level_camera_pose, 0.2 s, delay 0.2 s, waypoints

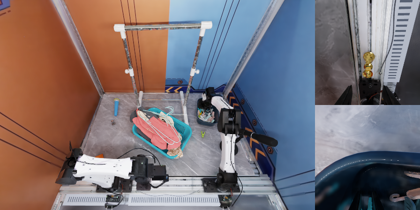R 365 860 700, -11 90 41, 97 18 -13, 17. L -64 767 132, 1 100 1, -1 1 -100, 45. Camera 878, 0 76 64, 100 0 0
R591715425489590541597518487017 L484692283501600501499501400045

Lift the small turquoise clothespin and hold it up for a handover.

R591715424489590541598518487016 L484702283500600500498500400044
